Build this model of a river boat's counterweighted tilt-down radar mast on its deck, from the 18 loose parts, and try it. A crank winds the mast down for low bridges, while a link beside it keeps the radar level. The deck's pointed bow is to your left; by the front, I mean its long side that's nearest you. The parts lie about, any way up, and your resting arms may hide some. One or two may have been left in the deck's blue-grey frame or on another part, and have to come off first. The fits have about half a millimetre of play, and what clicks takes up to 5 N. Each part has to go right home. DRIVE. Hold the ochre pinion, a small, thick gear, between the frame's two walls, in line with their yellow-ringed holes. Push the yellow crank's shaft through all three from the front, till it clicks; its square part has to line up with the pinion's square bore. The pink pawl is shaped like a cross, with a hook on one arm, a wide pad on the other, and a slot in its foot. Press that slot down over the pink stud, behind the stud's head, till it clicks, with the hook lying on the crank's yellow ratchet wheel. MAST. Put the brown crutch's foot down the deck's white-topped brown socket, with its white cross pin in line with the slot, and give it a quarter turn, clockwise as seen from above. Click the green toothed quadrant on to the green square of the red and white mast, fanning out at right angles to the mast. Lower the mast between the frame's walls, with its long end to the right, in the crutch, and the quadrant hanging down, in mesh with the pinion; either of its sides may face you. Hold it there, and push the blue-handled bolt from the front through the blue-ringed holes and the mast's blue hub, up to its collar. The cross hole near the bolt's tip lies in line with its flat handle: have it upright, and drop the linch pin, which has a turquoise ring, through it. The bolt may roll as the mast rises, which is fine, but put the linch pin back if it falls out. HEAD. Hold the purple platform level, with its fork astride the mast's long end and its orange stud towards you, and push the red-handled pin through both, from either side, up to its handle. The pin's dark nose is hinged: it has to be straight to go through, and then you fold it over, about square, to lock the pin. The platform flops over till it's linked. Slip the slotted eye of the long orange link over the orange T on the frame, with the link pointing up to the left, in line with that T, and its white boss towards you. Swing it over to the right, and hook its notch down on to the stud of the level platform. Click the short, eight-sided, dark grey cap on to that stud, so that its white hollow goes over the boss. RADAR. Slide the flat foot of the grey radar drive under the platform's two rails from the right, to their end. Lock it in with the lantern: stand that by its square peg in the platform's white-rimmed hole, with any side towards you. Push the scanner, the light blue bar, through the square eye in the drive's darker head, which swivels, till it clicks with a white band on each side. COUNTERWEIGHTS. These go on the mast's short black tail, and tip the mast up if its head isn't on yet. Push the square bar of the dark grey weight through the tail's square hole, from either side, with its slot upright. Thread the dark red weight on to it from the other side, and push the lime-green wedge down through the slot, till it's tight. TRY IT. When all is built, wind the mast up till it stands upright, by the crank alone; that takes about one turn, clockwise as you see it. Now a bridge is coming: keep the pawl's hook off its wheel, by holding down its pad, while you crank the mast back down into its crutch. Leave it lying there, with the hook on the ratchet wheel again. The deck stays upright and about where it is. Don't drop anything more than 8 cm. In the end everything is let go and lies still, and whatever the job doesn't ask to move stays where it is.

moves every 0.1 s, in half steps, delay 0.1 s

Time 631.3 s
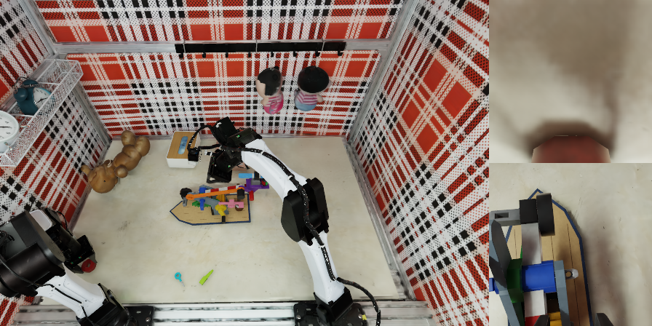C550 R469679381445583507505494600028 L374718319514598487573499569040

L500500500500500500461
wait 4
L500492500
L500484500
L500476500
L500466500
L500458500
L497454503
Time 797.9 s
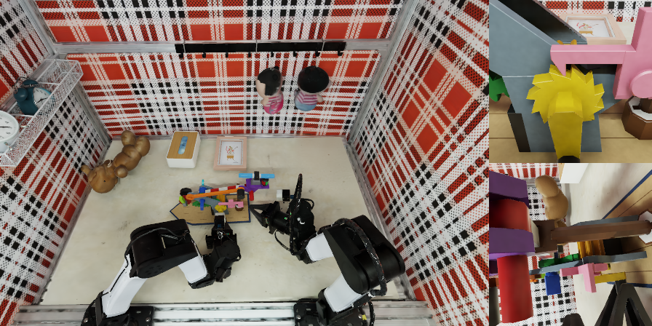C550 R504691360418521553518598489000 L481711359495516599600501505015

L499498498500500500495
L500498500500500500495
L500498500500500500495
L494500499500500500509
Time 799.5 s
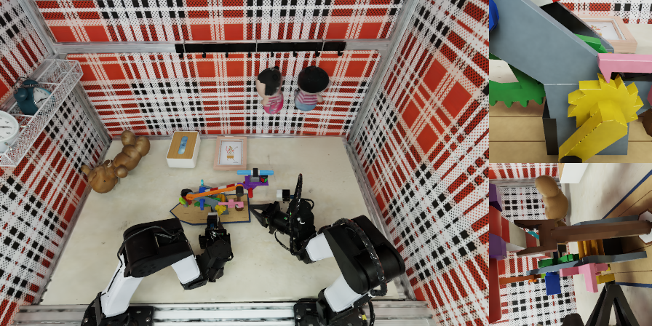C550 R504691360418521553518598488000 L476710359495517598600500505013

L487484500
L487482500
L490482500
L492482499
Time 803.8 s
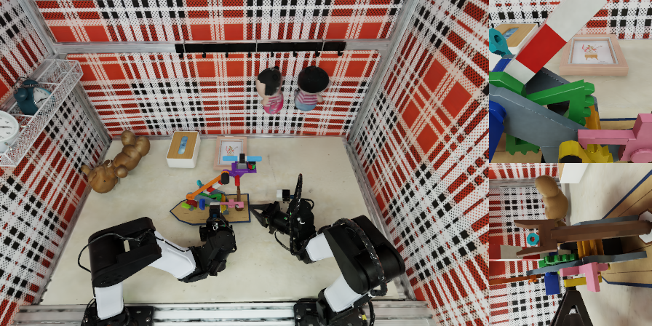C550 R504691360418521553518598488000 L479695359494517598600504505013

L521498501502500493500
L518500500502498493500
L516500500502498493500
L516500500502498493500
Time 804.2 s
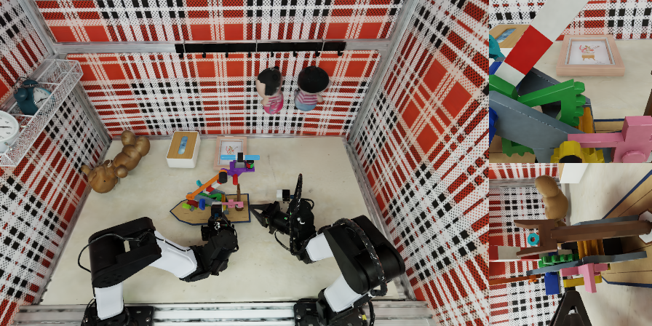C550 R504691360418521553518598488000 L480695359494517598600504505013

L514500498502498493500
L513500500502498493500
L510500500502500493500
L504500499
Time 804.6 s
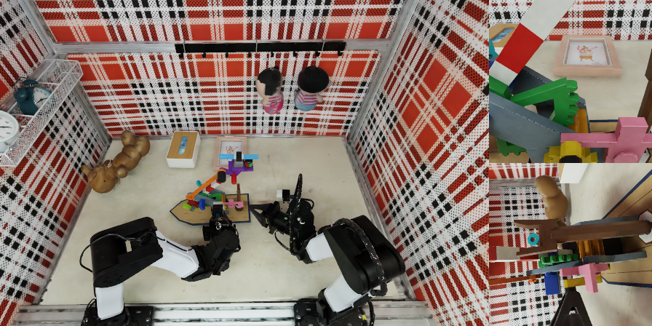C550 R504691360418521553518598488000 L481695359494517598600502505013

hold
hold
hold
hold
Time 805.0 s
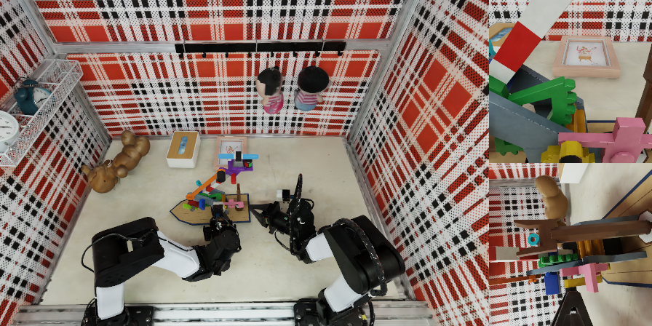C550 R504691360418521553518598488000 L481695359494517598600501506013

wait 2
L506500501
L510500502
L514502501
L517504502
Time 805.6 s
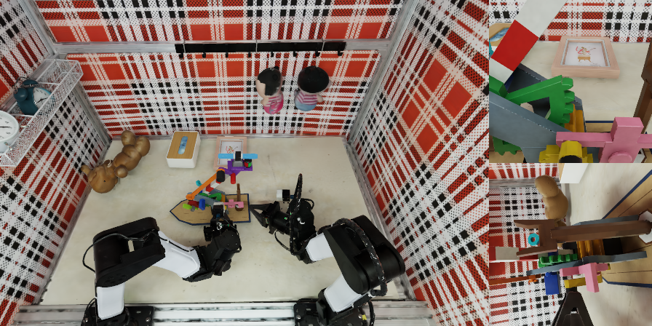C550 R504691360418521553518598488000 L482695359494516598600501506013

L517504502
L517506502
L514508501
L514508501
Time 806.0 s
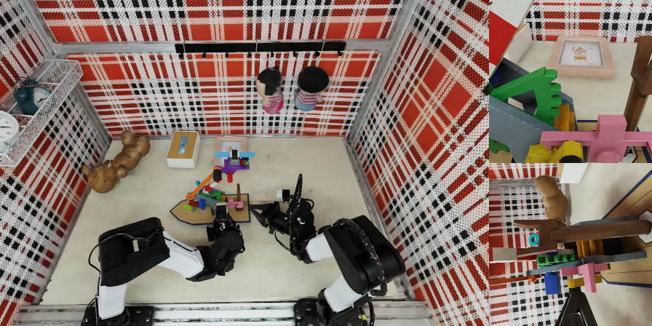C550 R504691360418521553518598488000 L484696359494516599600500506013

L514510501
L517512502
L517514502
L514516501
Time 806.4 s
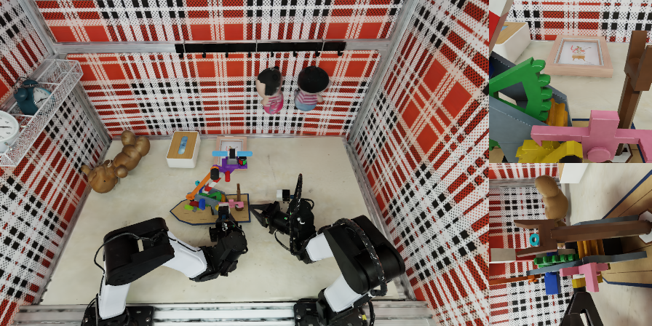C550 R504691360418521553518598488000 L486697360494516599600500506013

L513516500
L511516501
L511518501
L510520502
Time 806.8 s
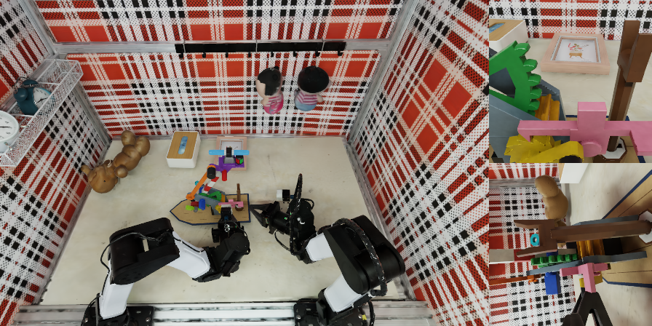C550 R504691360418521553518598488000 L487699360494516599600500506013

L508520501
L506520501
L506520501
L504522502
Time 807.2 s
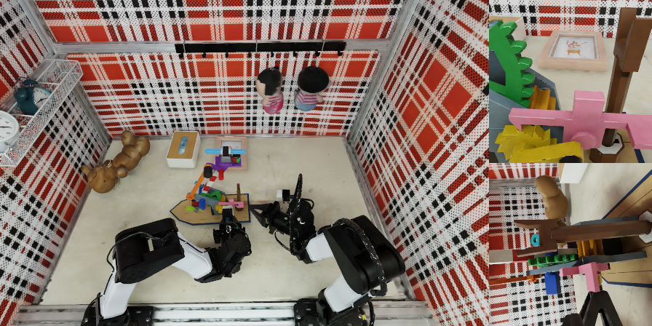C550 R504691360418521553518598488000 L488701360494515599600499506013

L501524502
L500526503
L498520501
L498518501497500505500
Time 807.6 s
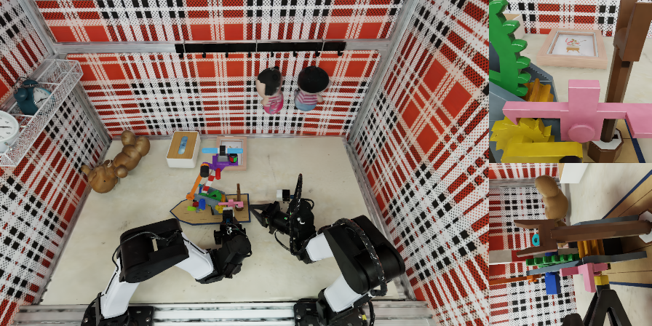C550 R504691360418521553518598488000 L489703360494515599600498506013

L498514501497500505500
L498512501497500505500
L498512501495502507500
L498512501495502507500
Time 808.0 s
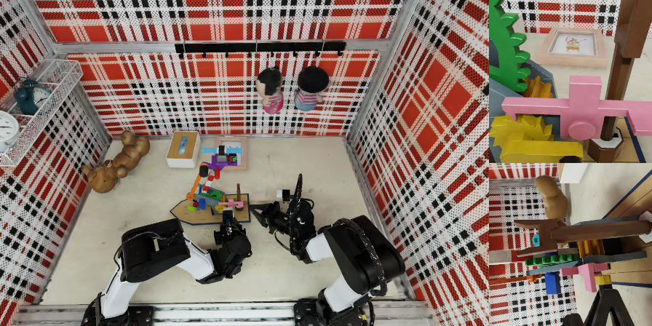C550 R504691360418521553518598488000 L489703360494515599600498506013

L498512501496502508500
L498510501497502505500
L498510501497502505500
L500508500
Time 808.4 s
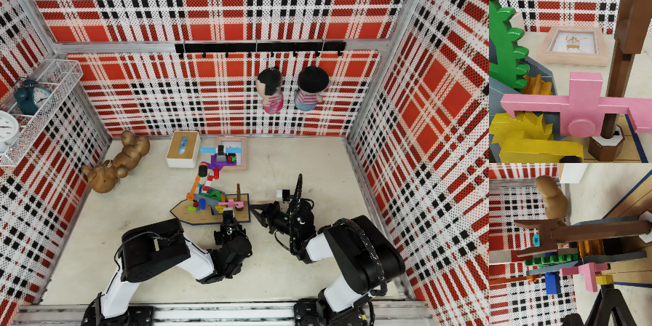C550 R504691360418521553518598488000 L489704360494516599600499506013

L500506500
hold
hold
hold
